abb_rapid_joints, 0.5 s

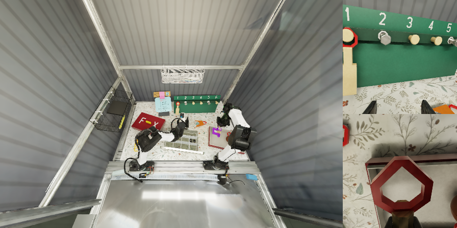R joints -16 96 80 -71 -1 2, 304 -385 124, 5 2 -100, -31 -95 -3, 17. L joints -56 111 58 48 -35 -15, 372 -73 171, 93 -35 -9, -33 -93 19, 46. Camera -147 49 897, 61 1 -79, -1 -100 -2
T_ROB_R: MoveAbsJ [-16.3,96.5,80.4,-70.9,-1.5,2.3], vmax, fine, tool0;
T_ROB_R: g_MoveTo 16.5;
T_ROB_L: MoveAbsJ [-55.9,111.5,57.7,47.8,-35.2,-14.5], vmax, fine, tool0;
T_ROB_L: g_MoveTo 46.0;

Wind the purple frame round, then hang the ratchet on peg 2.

T_ROB_R: MoveAbsJ [-7.0,101.3,95.2,-74.6,-8.0,20.3], vmax, fine, tool0;
T_ROB_R: g_MoveTo 0.0;
T_ROB_L: MoveAbsJ [-53.8,114.4,55.4,64.6,-19.0,-15.5], vmax, fine, tool0;
T_ROB_L: g_MoveTo 46.3;
